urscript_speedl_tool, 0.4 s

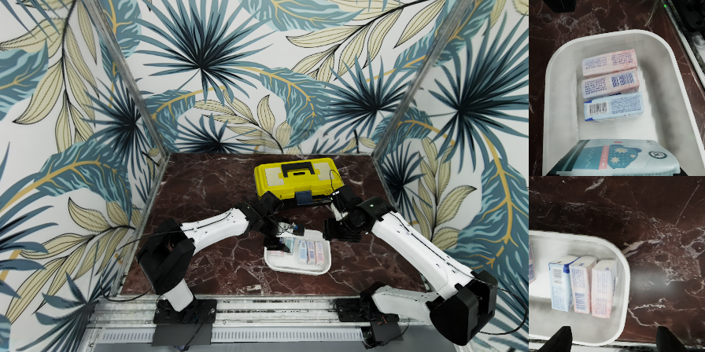R 255 725 315, -10 98 14, 99 11 -2, 60. L 101 759 311, 67 73 -12, -24 6 -97, 62. Camera 880, 1 78 63, 100 -2 0

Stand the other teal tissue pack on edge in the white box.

speedl(in_tool([0.002, -0.005, 0.001, 0.00, 0.00, -0.03]), a=5) # right
rq_move(84) # right
speedl(in_tool([0.068, 0.006, 0.010, 0.01, -0.24, -0.11]), a=5) # left
rq_move(113) # left
